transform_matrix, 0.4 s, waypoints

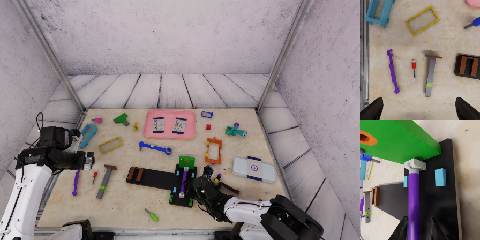R 219 -103 43, 63 47 -62, -15 -71 -69, 26. L 249 334 212, 45 0 -89, 0 -100 -1, 90. Camera -133 -67 892, 66 0 -75, 0 -100 0
right matrix: 0.764 -0.147 0.628 0.219 -0.525 -0.708 0.473 -0.103 0.375 -0.691 -0.618 0.043; gripper: 0.026
left matrix: 0.892 -0.003 0.452 0.249 -0.005 -1.000 0.004 0.334 0.452 -0.006 -0.892 0.212; gripper: 0.090

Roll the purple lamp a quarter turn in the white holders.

right matrix: 0.761 -0.140 0.634 0.220 -0.526 -0.704 0.477 -0.103 0.380 -0.696 -0.609 0.045
left matrix: 0.887 -0.001 0.463 0.249 -0.004 -1.000 0.005 0.333 0.463 -0.006 -0.887 0.213
